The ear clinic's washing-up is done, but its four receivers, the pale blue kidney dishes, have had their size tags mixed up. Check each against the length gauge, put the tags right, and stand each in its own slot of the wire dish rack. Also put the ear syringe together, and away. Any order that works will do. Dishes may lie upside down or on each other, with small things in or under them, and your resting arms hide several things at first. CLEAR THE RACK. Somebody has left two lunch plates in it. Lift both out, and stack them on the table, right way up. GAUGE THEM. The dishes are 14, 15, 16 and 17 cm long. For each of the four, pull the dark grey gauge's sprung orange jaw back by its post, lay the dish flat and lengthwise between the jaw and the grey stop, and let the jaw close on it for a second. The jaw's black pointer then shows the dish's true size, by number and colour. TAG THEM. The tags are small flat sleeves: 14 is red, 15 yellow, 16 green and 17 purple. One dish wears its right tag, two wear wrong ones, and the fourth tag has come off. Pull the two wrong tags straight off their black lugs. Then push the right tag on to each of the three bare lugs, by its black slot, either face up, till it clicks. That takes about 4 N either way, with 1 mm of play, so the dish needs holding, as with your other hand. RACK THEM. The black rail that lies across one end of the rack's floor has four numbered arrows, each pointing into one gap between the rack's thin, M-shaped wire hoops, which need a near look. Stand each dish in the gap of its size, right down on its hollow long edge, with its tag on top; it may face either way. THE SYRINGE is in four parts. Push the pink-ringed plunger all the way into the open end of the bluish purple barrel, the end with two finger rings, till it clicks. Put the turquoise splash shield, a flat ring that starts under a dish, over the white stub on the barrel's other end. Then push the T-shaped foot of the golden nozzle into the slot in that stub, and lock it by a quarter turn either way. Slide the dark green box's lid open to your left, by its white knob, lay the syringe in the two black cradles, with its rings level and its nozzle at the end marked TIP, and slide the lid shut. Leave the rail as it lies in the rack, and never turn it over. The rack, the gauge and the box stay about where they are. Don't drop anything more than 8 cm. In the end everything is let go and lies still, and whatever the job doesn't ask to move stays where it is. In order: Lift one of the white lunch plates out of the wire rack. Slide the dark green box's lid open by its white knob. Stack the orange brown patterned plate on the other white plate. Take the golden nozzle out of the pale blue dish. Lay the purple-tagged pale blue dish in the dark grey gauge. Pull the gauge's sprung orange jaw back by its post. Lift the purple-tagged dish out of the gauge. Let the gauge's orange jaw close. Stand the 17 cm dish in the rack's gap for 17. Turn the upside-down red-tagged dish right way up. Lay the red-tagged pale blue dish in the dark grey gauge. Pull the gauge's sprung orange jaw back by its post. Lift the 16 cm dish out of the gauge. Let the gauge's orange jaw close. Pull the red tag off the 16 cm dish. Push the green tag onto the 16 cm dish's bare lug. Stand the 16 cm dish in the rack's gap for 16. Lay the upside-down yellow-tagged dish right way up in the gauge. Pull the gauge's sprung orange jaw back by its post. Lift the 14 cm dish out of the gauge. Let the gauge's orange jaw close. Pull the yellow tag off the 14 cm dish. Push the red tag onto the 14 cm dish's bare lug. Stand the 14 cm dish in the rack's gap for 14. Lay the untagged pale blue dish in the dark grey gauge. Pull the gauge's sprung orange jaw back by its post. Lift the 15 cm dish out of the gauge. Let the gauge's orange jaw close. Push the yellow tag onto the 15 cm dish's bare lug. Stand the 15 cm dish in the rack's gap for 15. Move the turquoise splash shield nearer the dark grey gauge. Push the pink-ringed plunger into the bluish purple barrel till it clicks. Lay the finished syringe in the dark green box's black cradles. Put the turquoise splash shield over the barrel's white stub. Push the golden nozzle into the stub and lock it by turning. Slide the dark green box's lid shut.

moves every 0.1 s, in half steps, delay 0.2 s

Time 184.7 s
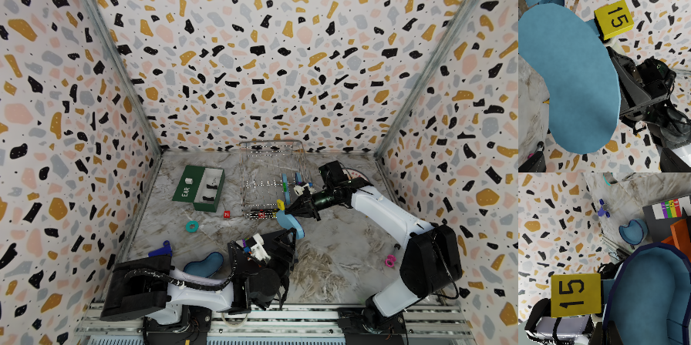C550 R520667342408537486540588475003 L528662322552501585492400506081

R498558476582462483498 L442498490524532632500
R499576472602450476498 L430490489528546653493
R502580474614444474498 L421496487528554666500
R505576481615440476498 L424538481526566659493
